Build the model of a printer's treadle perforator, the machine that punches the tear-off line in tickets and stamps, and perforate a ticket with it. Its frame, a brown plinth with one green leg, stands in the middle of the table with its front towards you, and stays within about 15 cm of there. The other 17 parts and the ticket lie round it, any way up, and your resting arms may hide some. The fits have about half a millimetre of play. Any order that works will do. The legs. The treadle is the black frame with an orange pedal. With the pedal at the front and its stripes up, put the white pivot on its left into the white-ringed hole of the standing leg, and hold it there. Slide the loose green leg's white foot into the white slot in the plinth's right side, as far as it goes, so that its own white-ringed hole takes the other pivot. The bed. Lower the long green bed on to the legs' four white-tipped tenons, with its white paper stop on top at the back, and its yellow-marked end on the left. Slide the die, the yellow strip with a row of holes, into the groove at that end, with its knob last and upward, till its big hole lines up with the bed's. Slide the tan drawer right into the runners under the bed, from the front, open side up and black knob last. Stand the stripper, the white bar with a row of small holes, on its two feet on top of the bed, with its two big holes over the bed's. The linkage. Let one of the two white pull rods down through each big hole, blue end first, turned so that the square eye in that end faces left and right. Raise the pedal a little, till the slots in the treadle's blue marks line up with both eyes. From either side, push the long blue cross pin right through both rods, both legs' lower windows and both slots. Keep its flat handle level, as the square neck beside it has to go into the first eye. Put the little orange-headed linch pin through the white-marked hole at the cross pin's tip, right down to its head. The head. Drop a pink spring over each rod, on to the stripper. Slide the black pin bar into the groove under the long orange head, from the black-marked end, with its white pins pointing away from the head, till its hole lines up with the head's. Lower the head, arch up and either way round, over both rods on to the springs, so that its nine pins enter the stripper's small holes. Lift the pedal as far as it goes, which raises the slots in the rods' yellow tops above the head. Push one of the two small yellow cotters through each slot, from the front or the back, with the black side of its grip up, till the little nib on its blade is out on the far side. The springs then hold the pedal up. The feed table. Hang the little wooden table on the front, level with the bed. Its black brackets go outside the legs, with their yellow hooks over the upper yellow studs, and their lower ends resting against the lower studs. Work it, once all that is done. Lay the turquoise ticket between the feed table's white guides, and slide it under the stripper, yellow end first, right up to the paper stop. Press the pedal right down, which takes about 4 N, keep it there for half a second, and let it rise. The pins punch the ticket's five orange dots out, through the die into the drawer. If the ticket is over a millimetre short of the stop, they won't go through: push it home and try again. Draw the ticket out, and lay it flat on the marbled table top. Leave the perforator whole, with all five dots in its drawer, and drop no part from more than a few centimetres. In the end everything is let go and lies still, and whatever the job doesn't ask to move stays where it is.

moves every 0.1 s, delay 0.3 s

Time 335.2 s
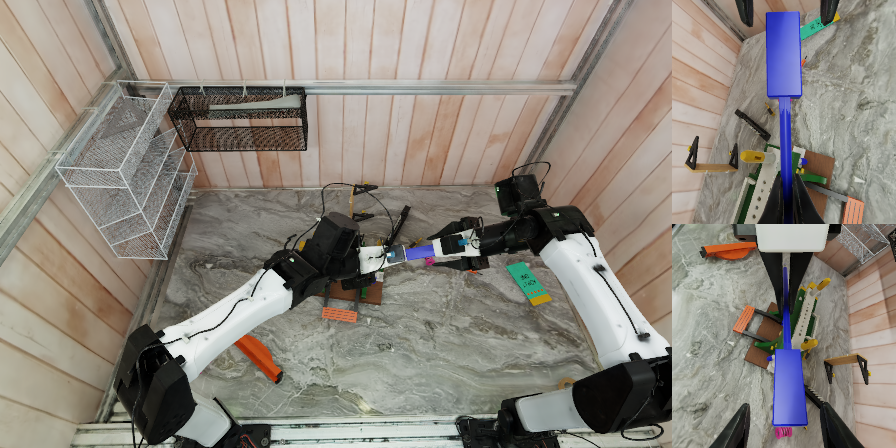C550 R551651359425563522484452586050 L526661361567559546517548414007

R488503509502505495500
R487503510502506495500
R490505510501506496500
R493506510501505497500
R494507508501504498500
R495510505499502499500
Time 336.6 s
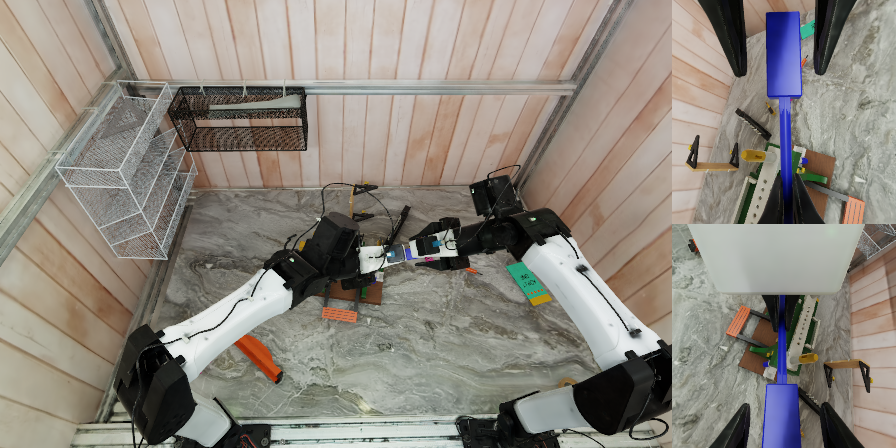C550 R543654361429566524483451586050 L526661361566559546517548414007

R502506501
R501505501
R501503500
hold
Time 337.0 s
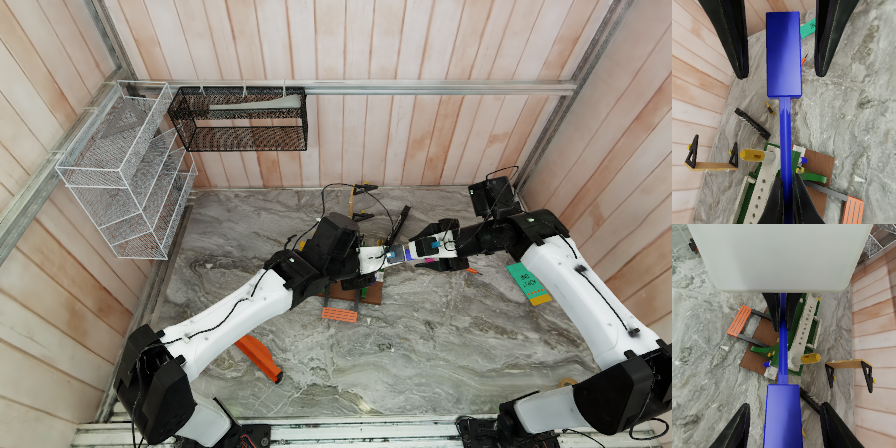C550 R543655361429566523483452586050 L526661361566559546517548414007

hold
hold
hold
R500499500500500500476
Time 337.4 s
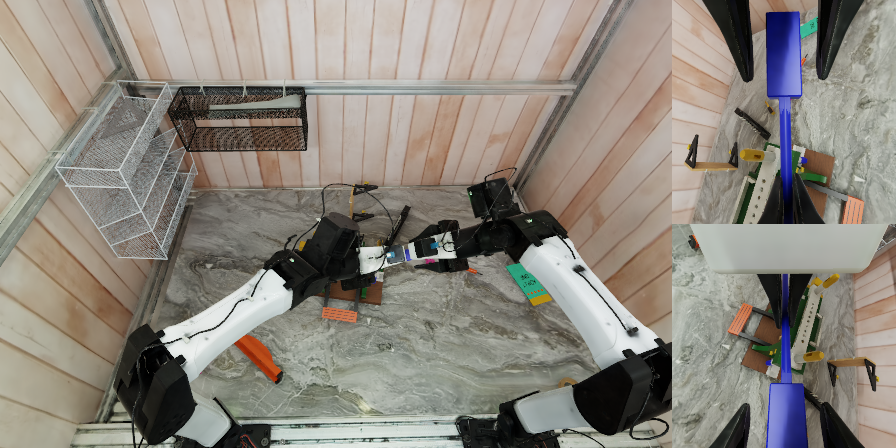C550 R543656361430567523483453586050 L526661361566559546517548414007

R500499500500500500475
R500499500500500500486
hold
hold
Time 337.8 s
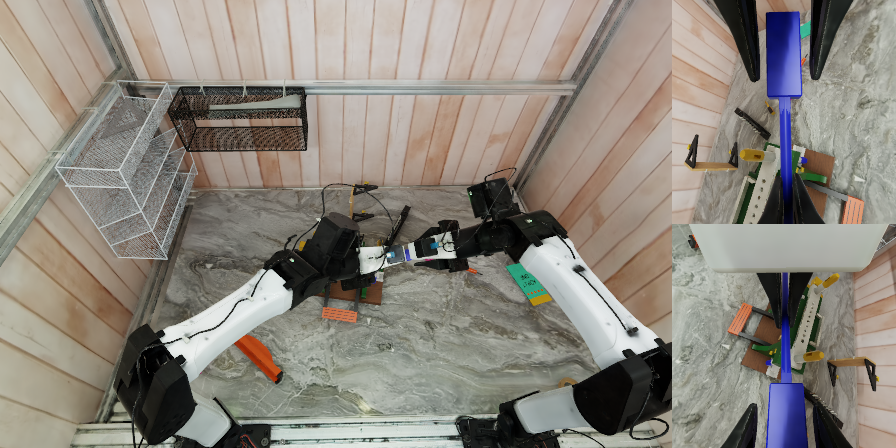C550 R543656361430567523484453586033 L526661361566559546517548414007

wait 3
R500499500500500500474
R500499500500500500474
R500499500500500500477
R500499500500500500478
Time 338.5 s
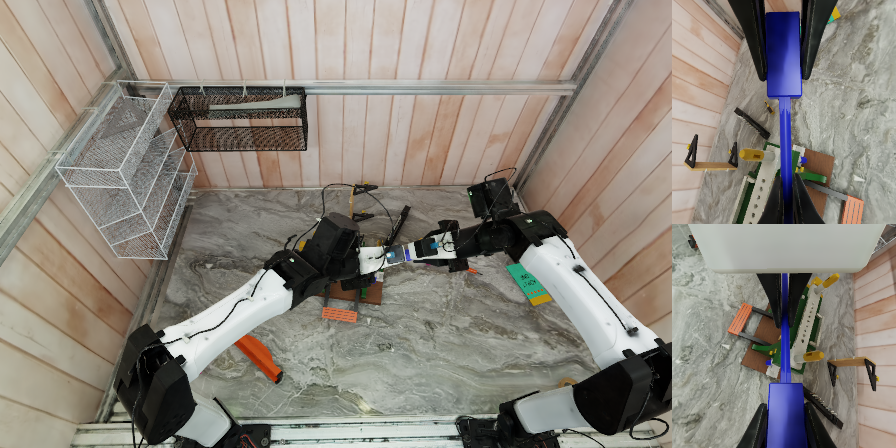C550 R543656361430567523484453586025 L526661361566559546517548414007

R500499500500500500478
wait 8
L500500501501501500515
L500499501501501500515
L500500500500501500512
hold
hold
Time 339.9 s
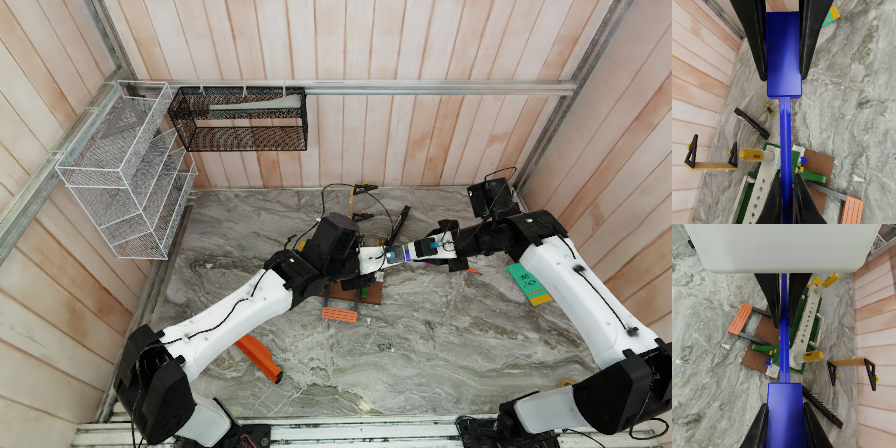C550 R543656361430567523484453587023 L526661360566559546517548414015

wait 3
L494494495
L487488491
L481483486
L478482484
L485491487
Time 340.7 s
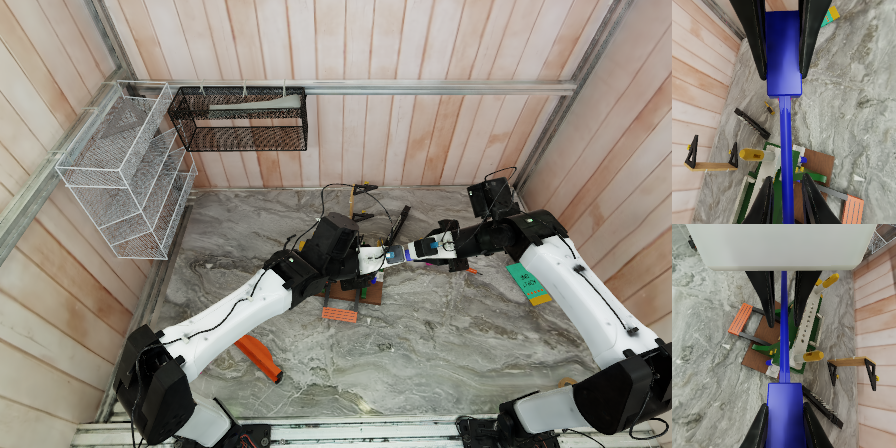C550 R543655361430567523484453587023 L525661360567559546517548414021

L492501492498500502500
L498509496497500503500
L499510497497500503500
L500509498497500503500
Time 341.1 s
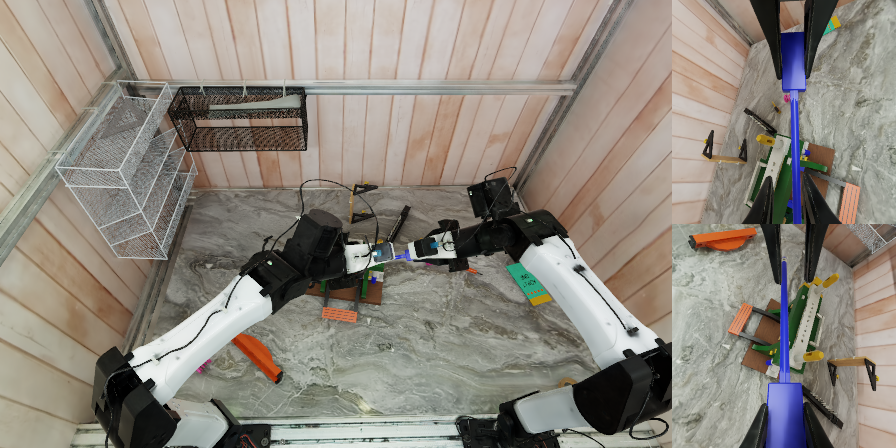C550 R543655361430567523484453587024 L520653357568556548518550415021

L500508498498500502500
L500507499
L500505500
L501504501
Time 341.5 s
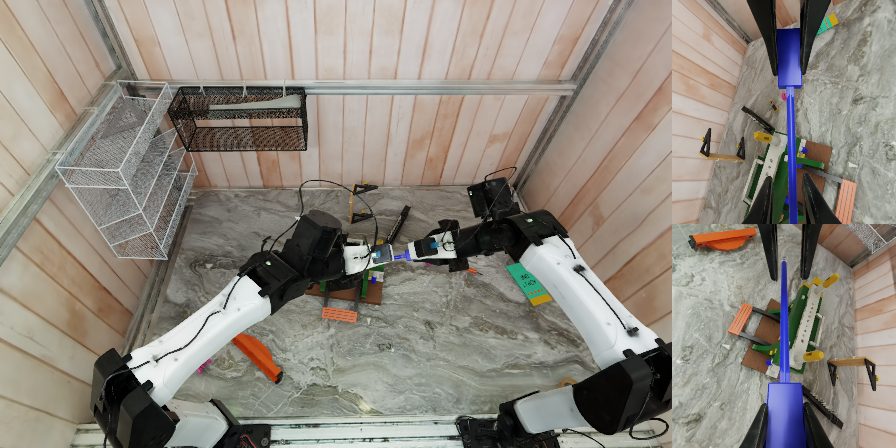C550 R543655361430567523484453587024 L519654356567557547518549415021

L501503501
L500502501
L500502502
L500502501
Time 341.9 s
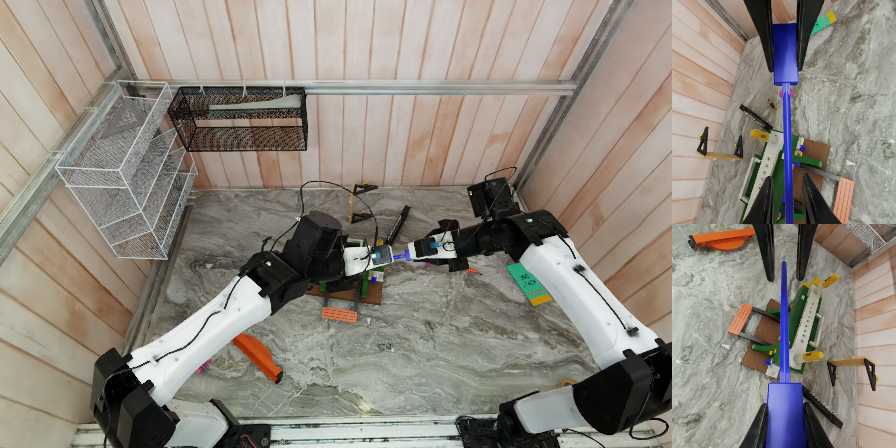C550 R543655361430567524484453586024 L519655356567558546517548414021

L501502501
hold
hold
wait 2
R505507499498500500490
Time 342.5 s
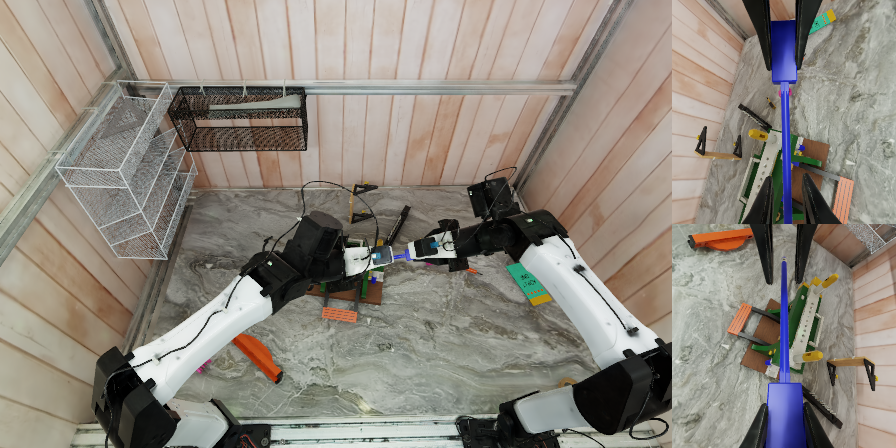C550 R543655361430567524484452586024 L519655356566559546517548414021

R509513498497501500490
R515522496495500500490 L494510494493499503500
R520528494494499500490 L489520488487497505500
R527534492494498501490 L484528485472487508500
R532542489492496502490 L481531485460479509500
R539548486489496504490 L486516500458471508506
R542551483487497507490 L491501511461468507506
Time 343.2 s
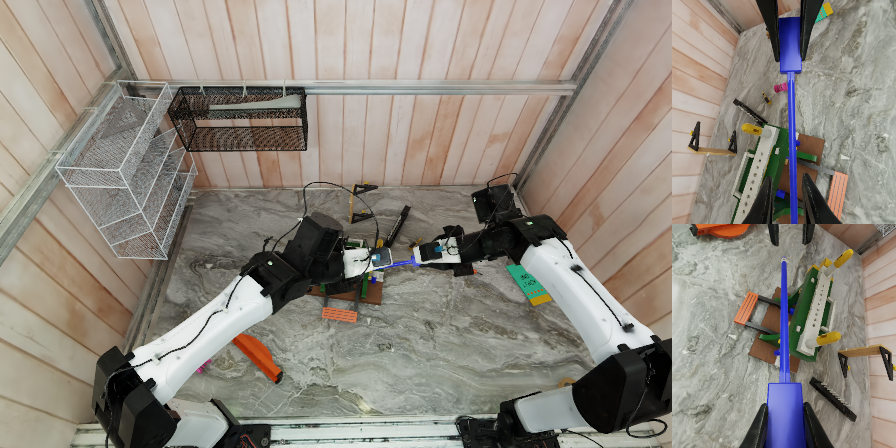C550 R549663361432570522485457589024 L517658355564564544517543412021

R544552483482501511490 L503485533474471502506
R545550483479505515490 L512478548486476498500
R544545489475512519490 L511493541490482500500
R542542492472517522490 L507507530489485502500
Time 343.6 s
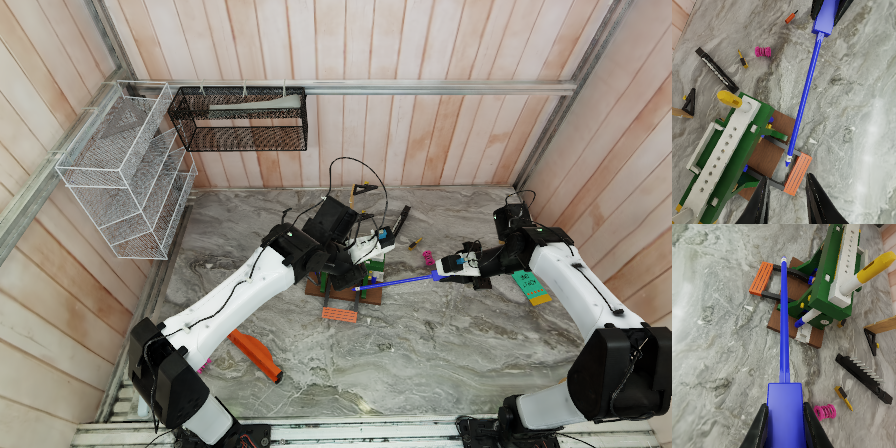C550 R564679360431571517489467594023 L517662358550581531536513408027

R531537499478514522490 L502519514488488504500
R522532506485510520490 L501521507489490504500
R508524513493505516490 L498513502493493502500
R500517519498502513490 L498503500496496501500
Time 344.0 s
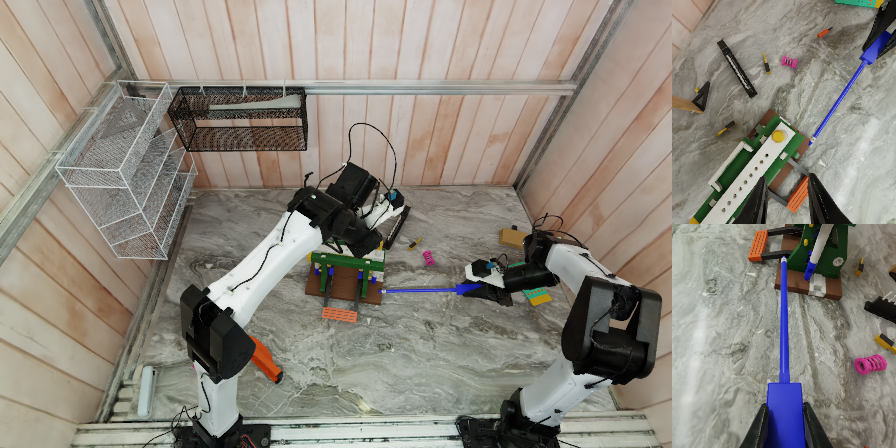C550 R583697361425564514509489599023 L524660373545583532552505415029

R494511518500501510490 L498496499498497500500
R492508516500501508490 L497495499
R484502509499500507490 L498496499
R479498504498500506490 L497498499
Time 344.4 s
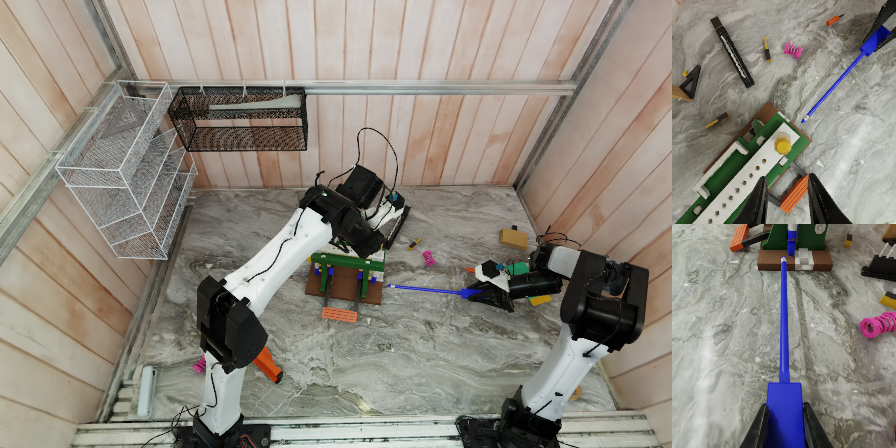C550 R588708365419557515517498599023 L524666374541587529556501417029

R481495500496500506490 L498498499
R486495496495501507490
R491494494494502507490
R492494492494502506490
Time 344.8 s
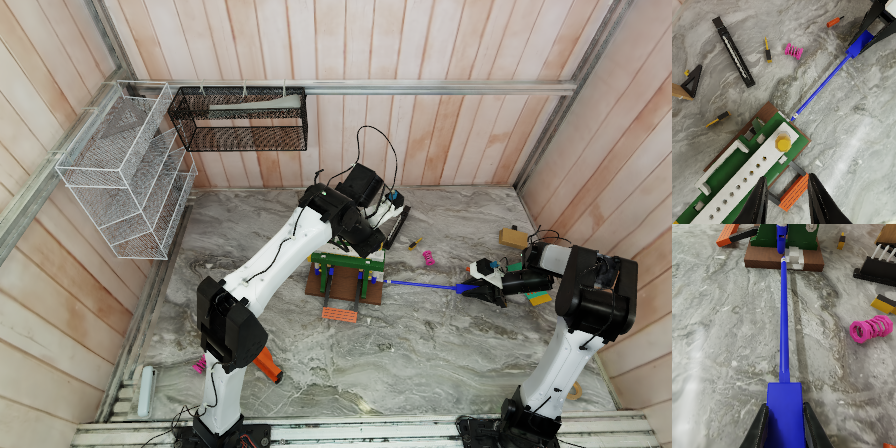C550 R586711370418555516515494599023 L524665374540587529558500418029

R492495491494501506490
R492495491494501506490
R493495492494501506490
R494496493495501504490
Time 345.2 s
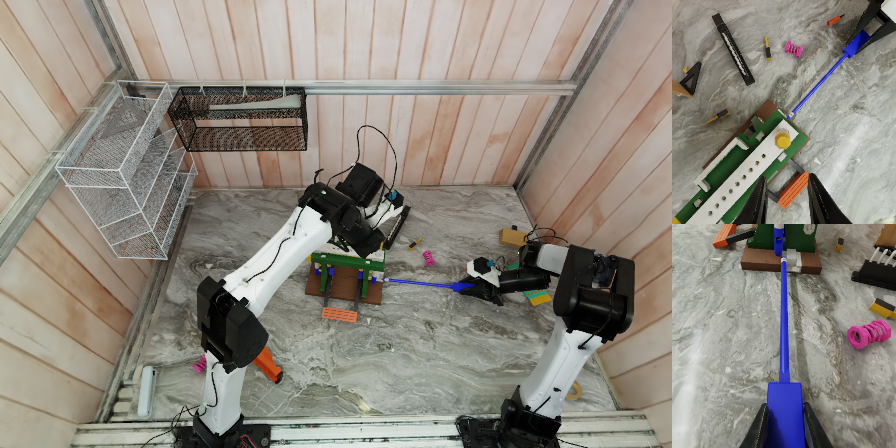C550 R585711371418555516516494599024 L524665374540587528558500419029

R496497495496500503490
R498499496
hold
hold
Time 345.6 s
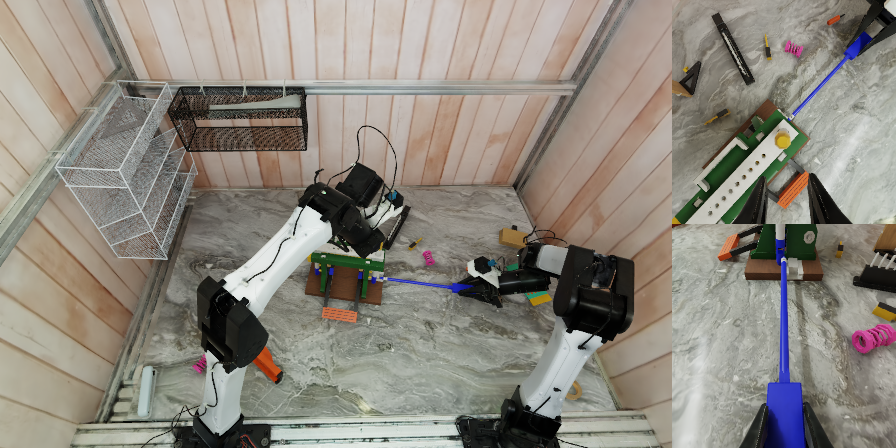C550 R584710369416552515517498599024 L524665374540587528558500419029

hold
R501501502
R501501502
R501501502
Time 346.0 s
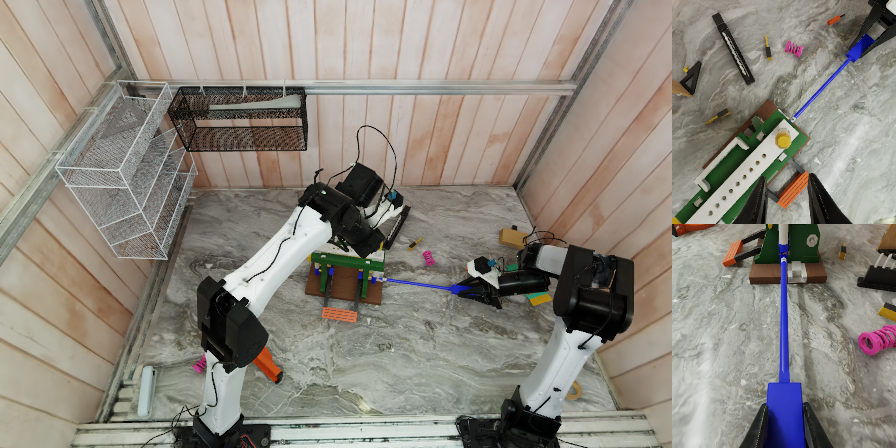C550 R583709368415551514517501599024 L524665374540587528558500419029

R501501502
R501500502
R501501502
hold
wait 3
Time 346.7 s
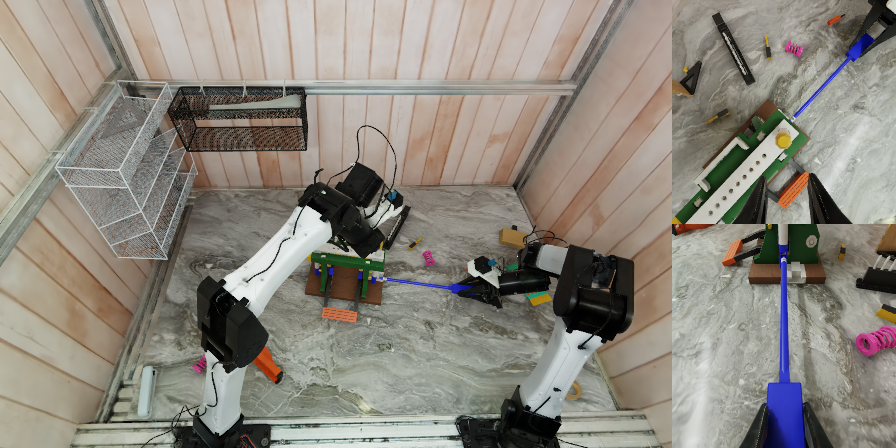C550 R583709369415551514517500599024 L523665374540587528558500419029

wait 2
L506505507503500498500
L512511514505500496500
L512512513504500497500
L509517509
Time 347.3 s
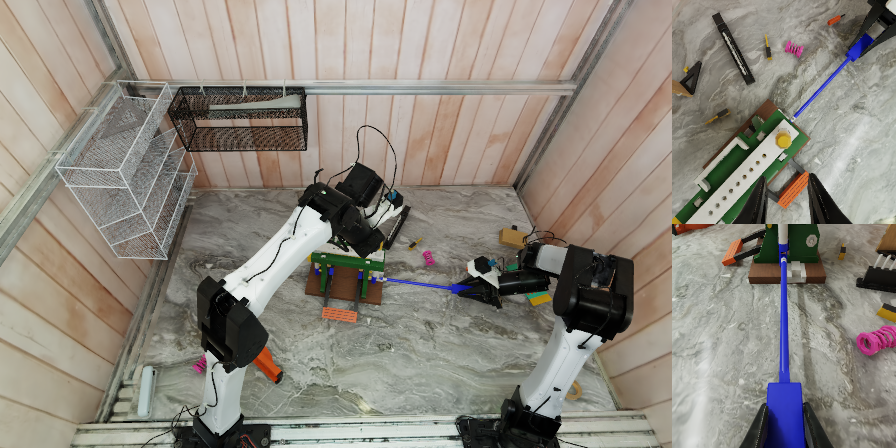C550 R583709369415551514517500599024 L524665374540587529558500419029

L507519506500500500500
L506521503
L506520503
L506519502
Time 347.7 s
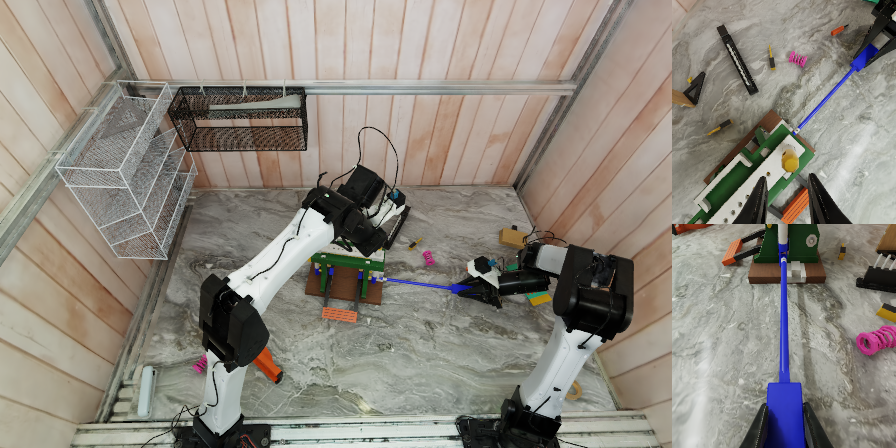C550 R583709369415551514517500599024 L526667377542585532558501419029

L506517501
L505517500498501501500
L504517499
L504518498497501502500
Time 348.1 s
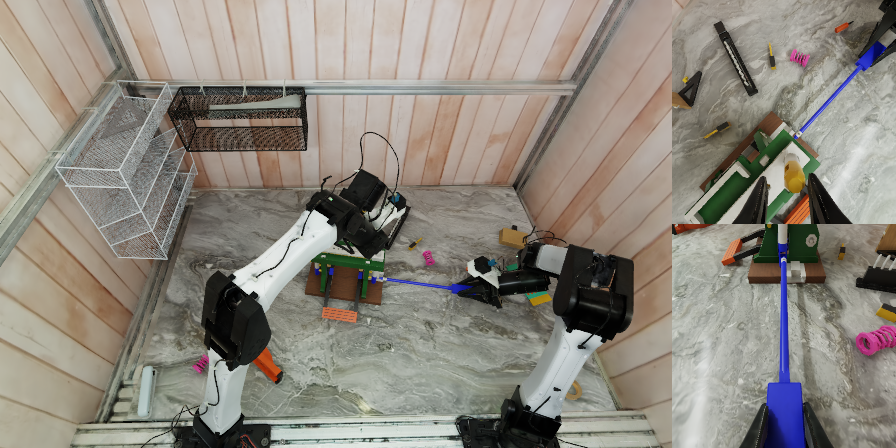C550 R583709369415551514517500599024 L527671379542585532558501419029

L504516496497501502500
L503513496
L502510496
L502508496
